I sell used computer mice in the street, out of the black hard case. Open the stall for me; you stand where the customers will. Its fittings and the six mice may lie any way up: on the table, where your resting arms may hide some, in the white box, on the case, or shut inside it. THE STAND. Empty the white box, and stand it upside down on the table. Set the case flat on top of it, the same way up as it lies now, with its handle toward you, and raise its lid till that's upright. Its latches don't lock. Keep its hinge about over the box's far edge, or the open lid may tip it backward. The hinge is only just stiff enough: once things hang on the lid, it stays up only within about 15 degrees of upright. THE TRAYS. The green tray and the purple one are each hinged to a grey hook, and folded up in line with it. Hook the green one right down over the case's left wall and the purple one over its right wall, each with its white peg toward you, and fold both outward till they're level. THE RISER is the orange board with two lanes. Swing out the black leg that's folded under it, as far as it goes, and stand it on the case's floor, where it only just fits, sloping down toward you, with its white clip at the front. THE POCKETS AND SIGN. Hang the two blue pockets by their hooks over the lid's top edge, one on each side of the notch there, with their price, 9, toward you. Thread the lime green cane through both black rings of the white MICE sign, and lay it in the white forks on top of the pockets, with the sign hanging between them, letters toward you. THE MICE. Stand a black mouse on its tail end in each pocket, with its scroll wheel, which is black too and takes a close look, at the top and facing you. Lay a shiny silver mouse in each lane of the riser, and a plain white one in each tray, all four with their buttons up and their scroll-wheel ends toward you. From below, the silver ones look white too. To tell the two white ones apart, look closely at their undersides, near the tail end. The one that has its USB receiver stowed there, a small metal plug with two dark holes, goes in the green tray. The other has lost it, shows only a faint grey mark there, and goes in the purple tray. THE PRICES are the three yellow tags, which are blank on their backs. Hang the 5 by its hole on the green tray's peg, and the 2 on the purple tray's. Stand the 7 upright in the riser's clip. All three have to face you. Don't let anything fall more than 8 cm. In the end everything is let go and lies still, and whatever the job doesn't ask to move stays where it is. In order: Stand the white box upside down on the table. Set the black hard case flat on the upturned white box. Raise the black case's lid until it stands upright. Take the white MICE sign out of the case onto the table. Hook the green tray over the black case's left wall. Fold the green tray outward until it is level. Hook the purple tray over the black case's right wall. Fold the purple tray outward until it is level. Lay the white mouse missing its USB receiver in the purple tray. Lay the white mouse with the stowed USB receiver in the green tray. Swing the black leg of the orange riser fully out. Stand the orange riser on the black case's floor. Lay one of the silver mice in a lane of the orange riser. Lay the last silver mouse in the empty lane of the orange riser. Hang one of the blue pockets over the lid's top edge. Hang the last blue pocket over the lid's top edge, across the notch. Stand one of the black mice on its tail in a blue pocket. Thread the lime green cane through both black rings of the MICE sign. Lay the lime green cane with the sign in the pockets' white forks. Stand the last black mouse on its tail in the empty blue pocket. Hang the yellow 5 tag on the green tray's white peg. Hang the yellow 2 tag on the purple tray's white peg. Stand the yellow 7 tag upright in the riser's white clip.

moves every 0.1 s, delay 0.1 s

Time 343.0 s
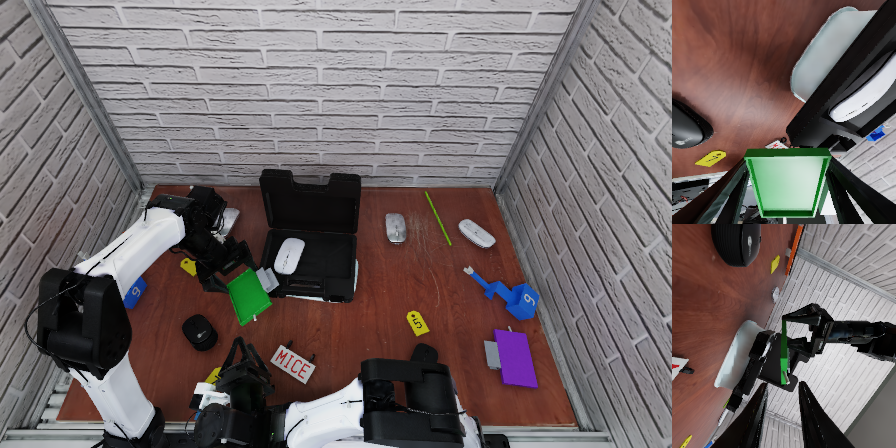C551 R458684323477516596459409505032 L451690360542591496580465548077

hold
hold
hold
hold
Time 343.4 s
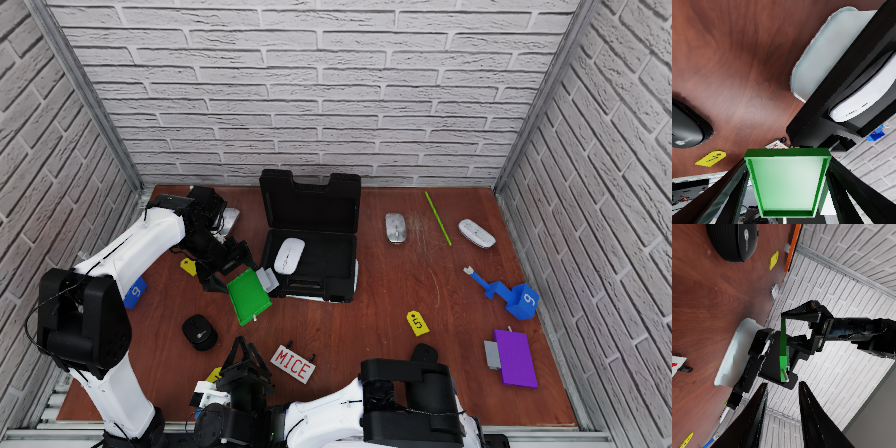C551 R458684323478515596459409505032 L451690360542591496580465548077

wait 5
R497501511
R495503520
R495503520
R495502523
R493499520
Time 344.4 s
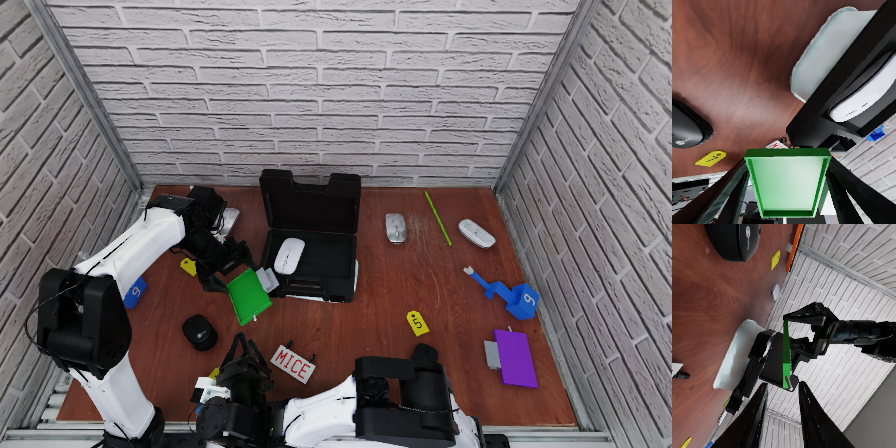C551 R458686327479515597458409505032 L451690360542591496580465548077

R492498518500498501500
R492498514
R492496513
R492495512
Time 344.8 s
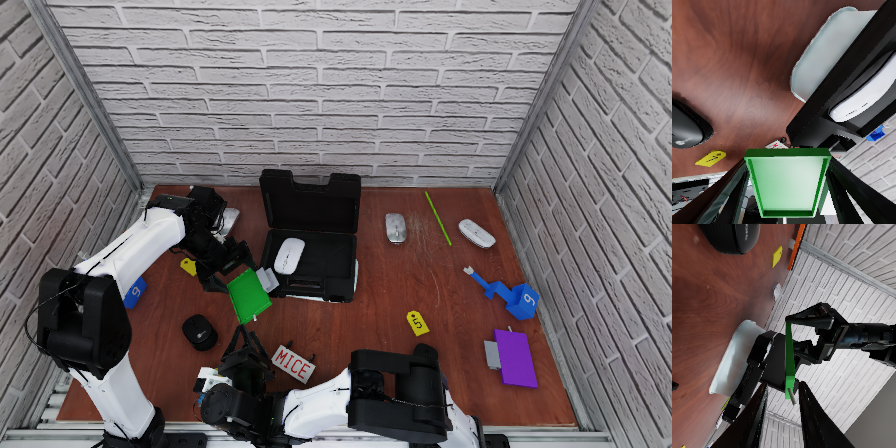C551 R457687331479515597457410505032 L451690360542591496580465548077

R492494513
R492495513
R492495513
R493495512
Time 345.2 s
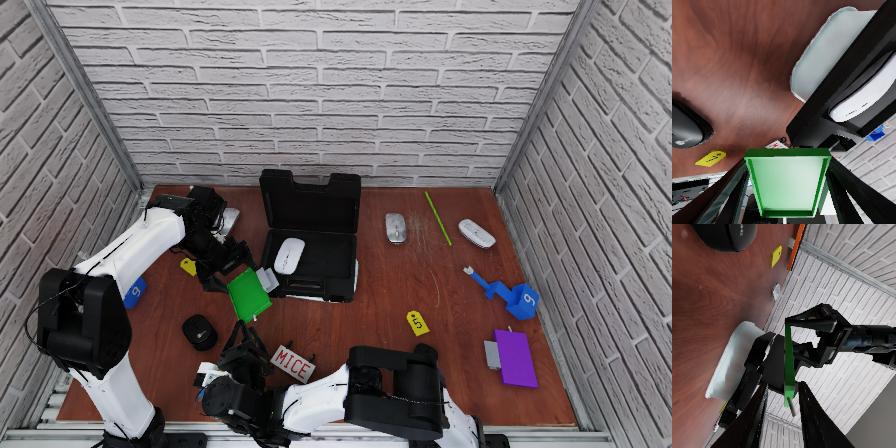C551 R456687334479515597457410505032 L451690360542591496580465548077

R494495509
R494495506
R494495505
R494495504
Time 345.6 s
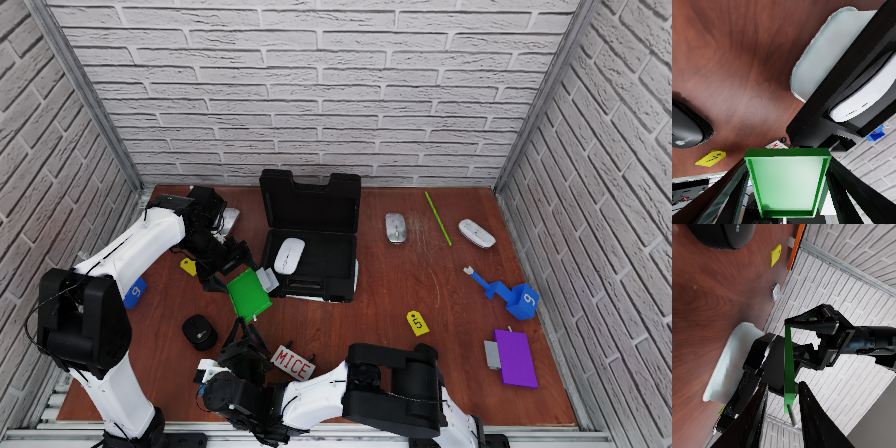C551 R456687335478515596458410504032 L451690360542591496580465548077

R496495504
R498497503
R499499501
hold
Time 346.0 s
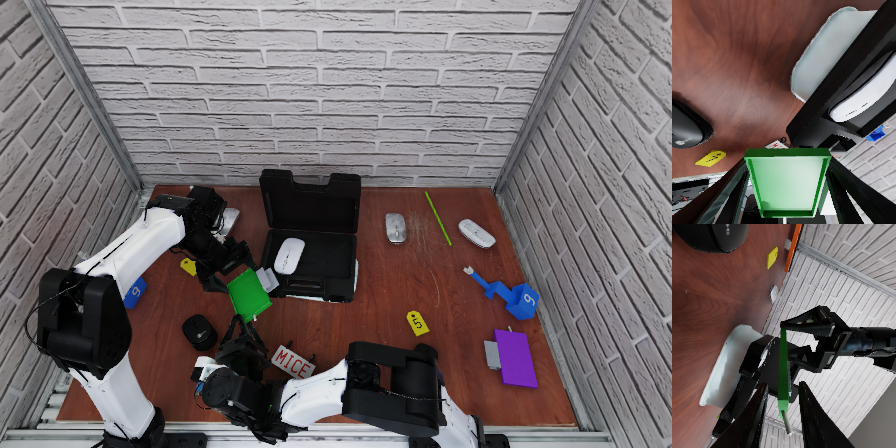C551 R455686336477515596459409504032 L451690360542591496580465548077

hold
hold
R500499500501501500468
R500499500501501500468
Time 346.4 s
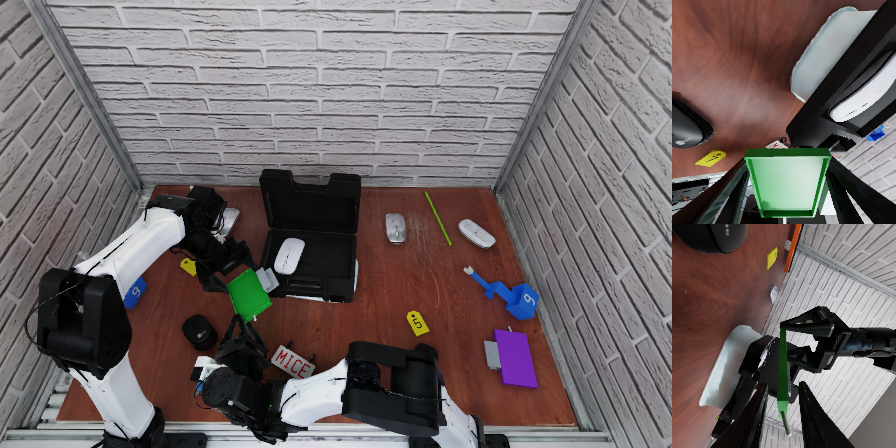C551 R454686336477515596459409504022 L451690360542591496580465548077

R501500500501501500487
R501499500500500500491
R501499500500500500491
R501499500500500500491
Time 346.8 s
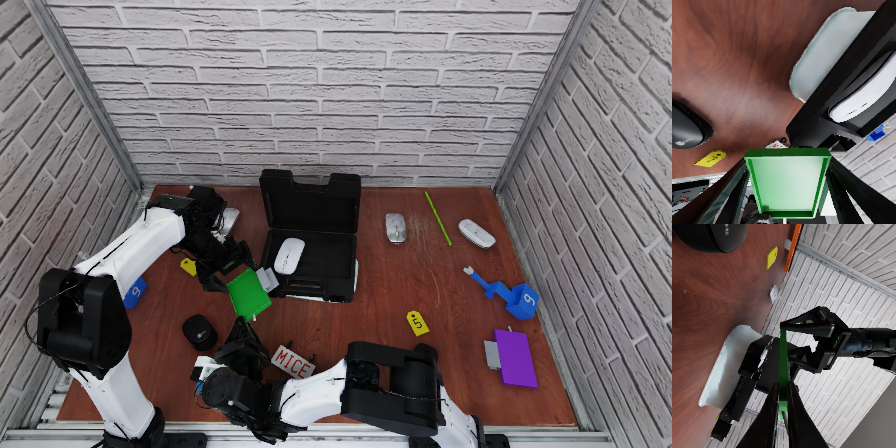C551 R454686336477515596459409504009 L451690360542591497581465548077

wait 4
L500500499500500500515
L500500499500500500515
L500500499500500500511
hold
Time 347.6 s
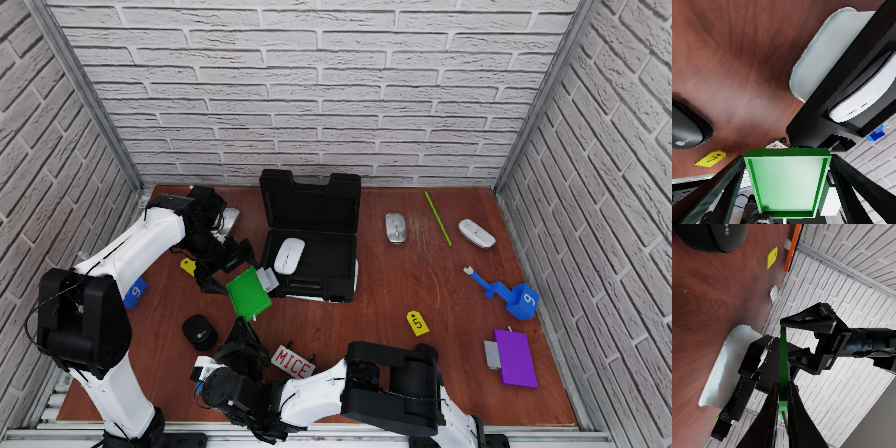C551 R454686336477515596458409504009 L451690360542591497581465548090

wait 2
L496492499
L492484500
L486471499502501501500
L480462499505502501500
L482467495505503501500
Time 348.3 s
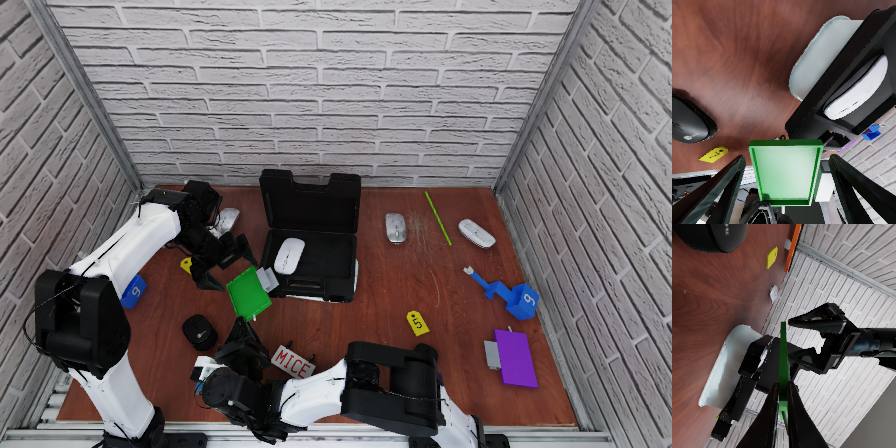C551 R454686336477514596458409504009 L448686362542591498580464548090

L483474489510507502500
L484480486516510504500
L484484485521512505500
L482487488524513505500
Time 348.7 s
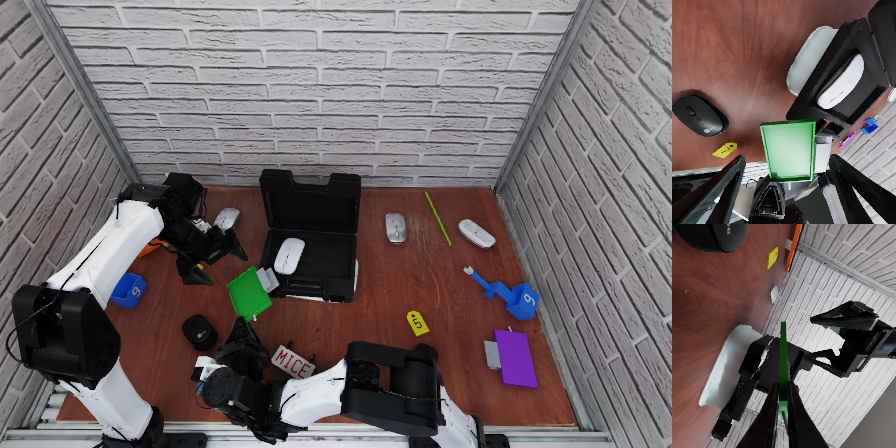C551 R455686336477515596458409504009 L444678359542591504582461541090

L482489495526513505500
L482490499527513506500
L483491500527514506500
L484489500528514506500
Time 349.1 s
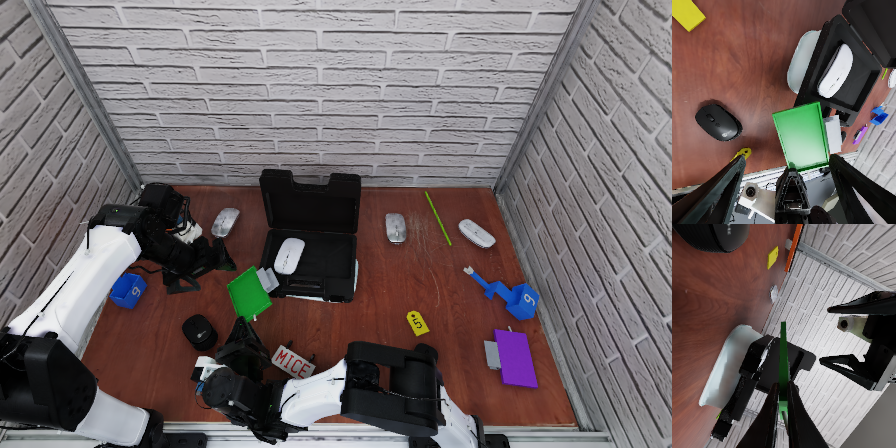C551 R455686336477515596458409504009 L439675353540590517587457523090

R504492502499502508491 L483488500528514506500
R509484503499504515491 L484488500529514506500
R512478505498506521491 L485487500529514506500
R515474507498508524491 L486487500529514506500
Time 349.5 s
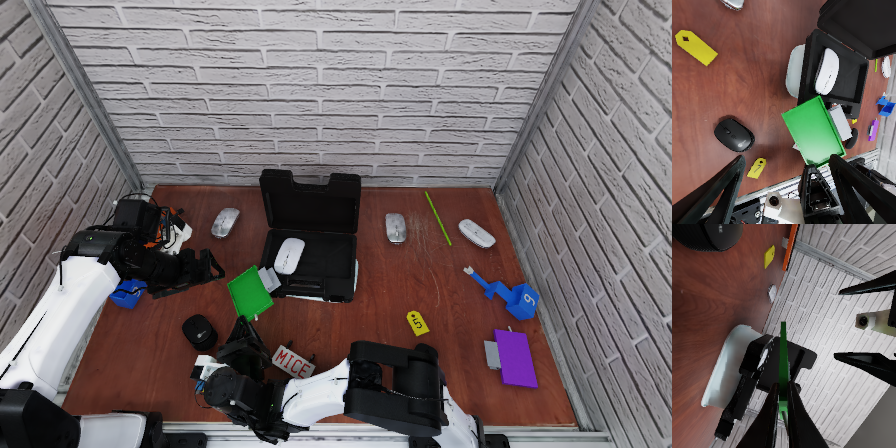C551 R456684336477514596464407505009 L434673350539586533590457503091

R516475508498509526491 L488485500529515505500
R517479508497510525491 L488485500529516505500
R516482508497510525491 L489484499529516505500
R516483509497509524491 L490484498529516505500
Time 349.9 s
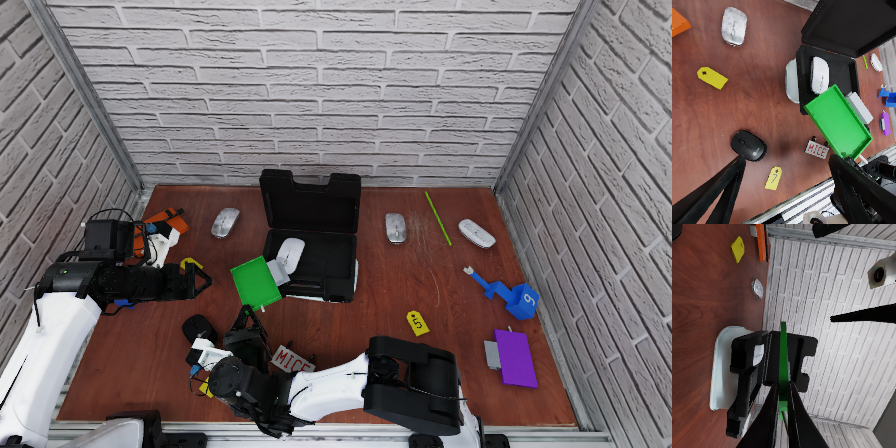C551 R459676338480511597488401509009 L429671347540578548591463484091

R514483510497509525491 L492484497529517505500
R513482510497509525491 L492483497529517505500
R512483510497510526491 L493483497529518506500
R509482511497510526491 L493483496530518506500
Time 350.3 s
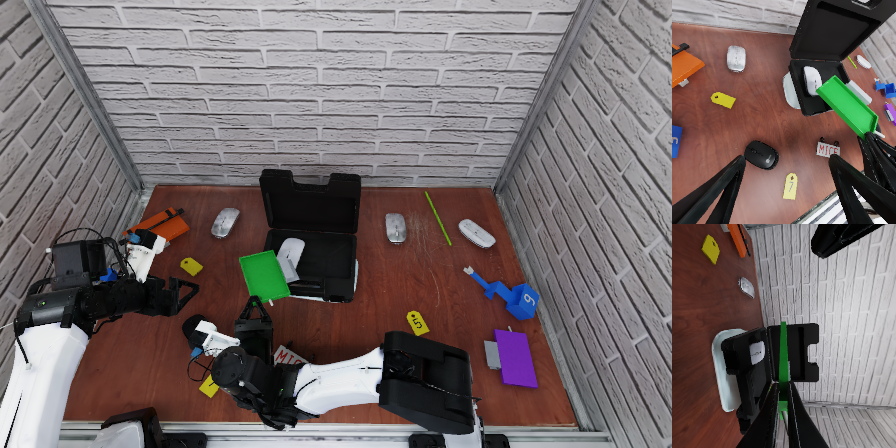C551 R464672341485511598511401513009 L424668344544567560590471467090

R507481512498510527491 L494483494530519506500
R506481513498509528491 L494483493530519506500
R506483514498509528491 L496483492530519506500
R504484514498509528491 L497484491529520506500
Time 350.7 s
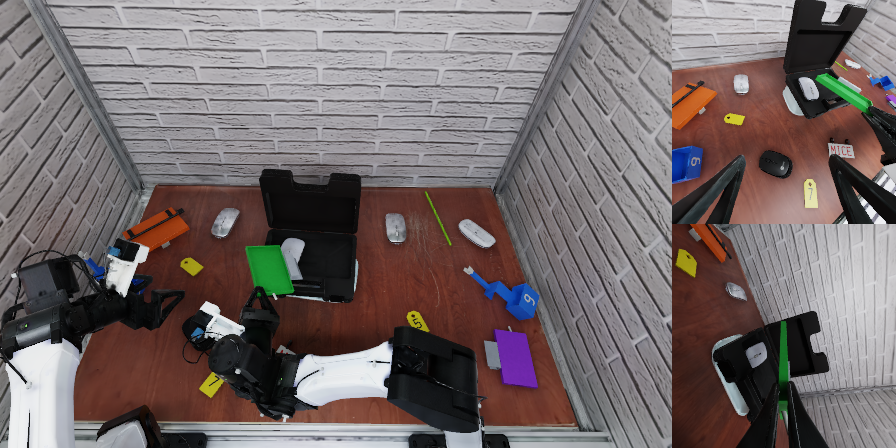C551 R466669344490511599535407514009 L419665342548554569586485452090

R502485515498510528491 L503488492522516505500
R501486516498510528491 L507491495516513503500
R500490517498509527491 L509494497510509502500
R499496518498509526491 L507496498506506501500
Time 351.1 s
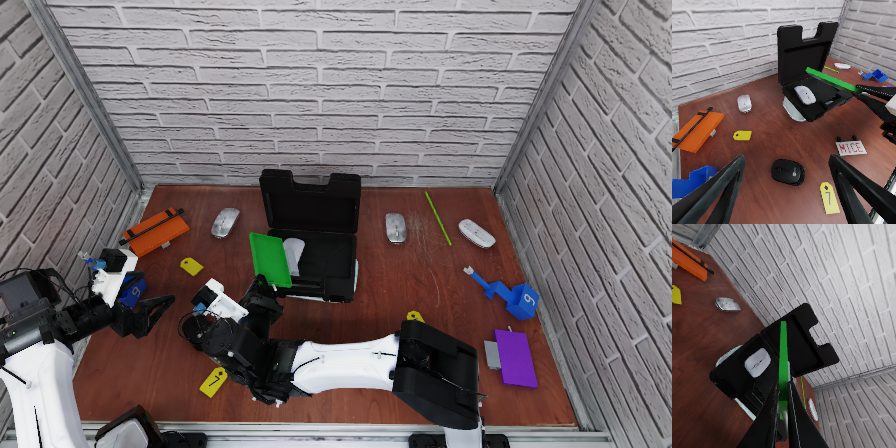C551 R466664349494512599559421513009 L417662341554544572581498441090

R497502518497509525491 L505498498504504500500
R493506519497509524491 L504499498504504500500
R490512520496508523491 L503499499503503500500
R489518521496508522491 L502500499
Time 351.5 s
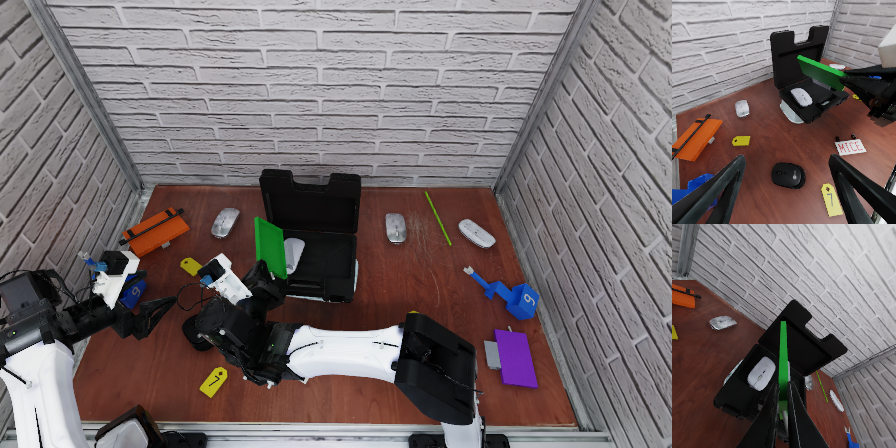C551 R466660354500513599579440508009 L419661340556541571578501438090

R488520521496507522491
R486520522496507523491
R485520522496507523491
R484520523496507523491
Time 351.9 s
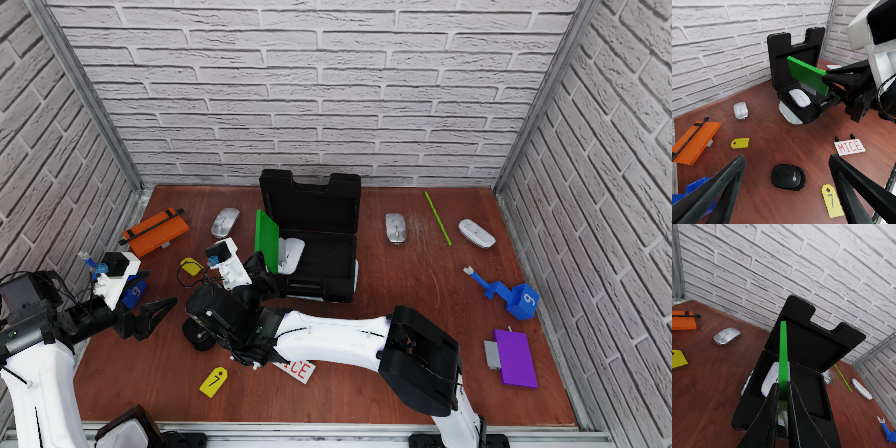C551 R464662361504516599592460503009 L419661340557540571577501437091

R485521522496506522491
R487522519496506519491
R488522516497505515491
R491519511497503510491
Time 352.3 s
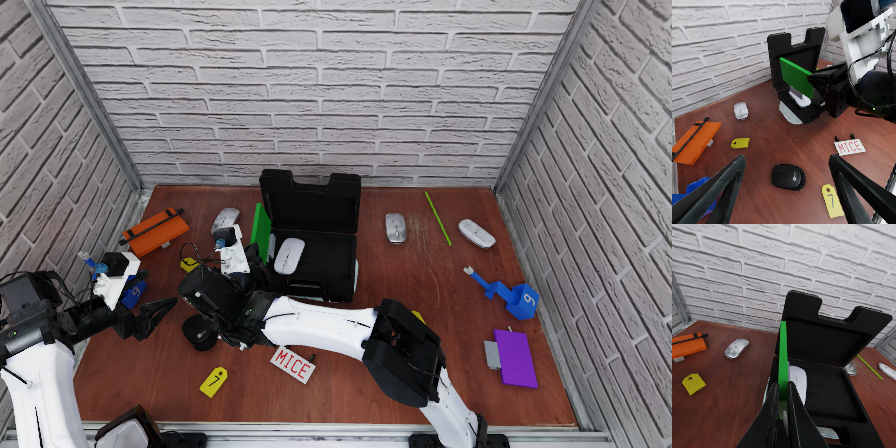C551 R460664367506520598598483498009 L419661340557540571578501437091

R492518509497503507491
R492517509498503506491
R491516510498503507491
R492518510498503506491
